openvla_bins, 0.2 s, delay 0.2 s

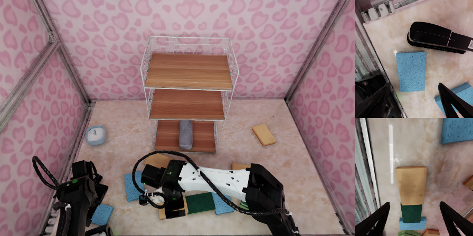R -19 315 794, -2 61 79, -18 -78 60, 93. L -316 332 785, -19 56 81, 28 -76 59, 93. Camera 885, -1 -64 -77

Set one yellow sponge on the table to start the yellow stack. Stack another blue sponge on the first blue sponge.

128 128 128 128 128 128 254 128 128 128 128 128 128 255
